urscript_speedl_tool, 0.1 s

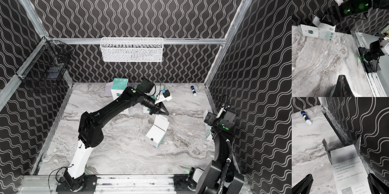R 426 735 426, 37 66 66, 87 0 -49, 92. L 118 662 424, 84 46 -29, -13 -35 -93, 0. Camera 895, 1 78 63, 100 -1 0

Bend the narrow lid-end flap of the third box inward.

speedl(in_tool([0.000, 0.000, 0.000, 0.00, 0.00, 0.00]), a=5) # right
rq_move(0) # right
speedl(in_tool([-0.033, 0.003, -0.005, 0.02, 0.19, 0.56]), a=5) # left
rq_move(255) # left
